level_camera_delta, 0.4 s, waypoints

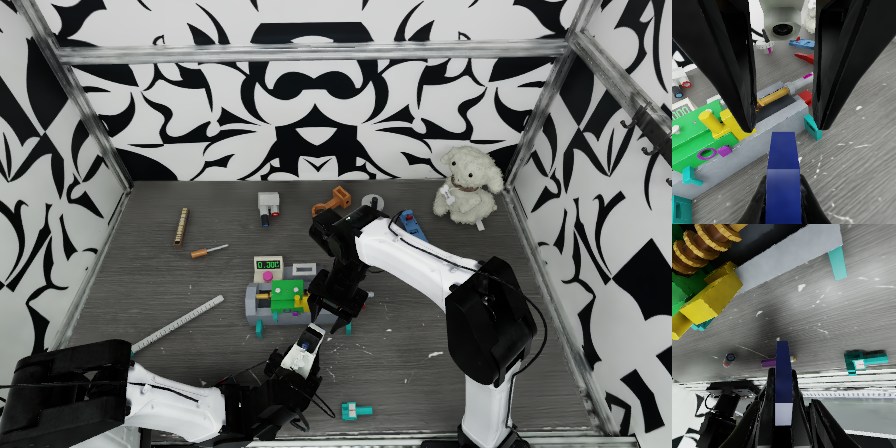R -23 725 355, -32 91 -28, 88 17 -45, 36. L -49 768 326, 38 36 85, 86 19 -46, 14. Camera 861, 0 77 64, 100 0 0

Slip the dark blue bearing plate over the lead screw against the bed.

R491524496501501501501 L500500500500500500486
